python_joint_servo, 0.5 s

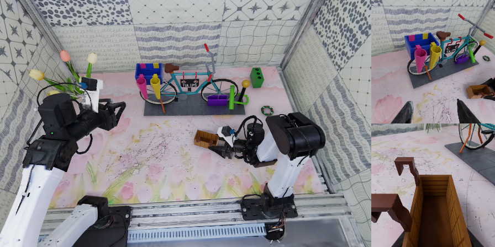R joints 5 108 16 59 -57 -27, 273 -130 38, 35 88 -31, 92 -38 -4, 50. L joints -10 48 55 -30 19 0, 288 206 319, 79 -47 -39, -45 -88 16, 49. Camera -117 2 858, 51 -2 -86, -5 -100 -1
right.servo_j([0.094, 1.876, 0.277, 1.027, -0.990, -0.471])
right.gripper.move(0.050)
left.servo_j([-0.170, 0.839, 0.953, -0.518, 0.338, 0.000])
left.gripper.move(0.049)

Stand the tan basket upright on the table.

right.servo_j([0.102, 2.057, 0.262, 1.293, -1.031, -0.449])
right.gripper.move(0.007)
left.gripper.move(0.050)
